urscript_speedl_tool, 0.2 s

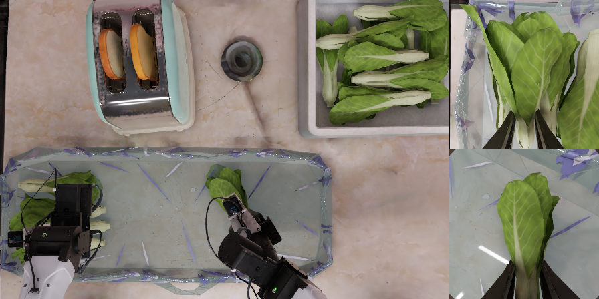R 16 935 -114, -24 86 46, 87 -2 50, 33. L -359 909 -138, -39 92 -5, -6 3 100, 30. Camera 953, -3 100 4, 100 3 0

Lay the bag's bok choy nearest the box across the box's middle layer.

speedl(in_tool([0.092, -0.002, -0.145, 0.01, 0.05, 0.00]), a=5) # right
rq_move(191) # right
speedl(in_tool([0.068, 0.007, -0.146, -0.06, 0.02, -0.04]), a=5) # left
rq_move(197) # left
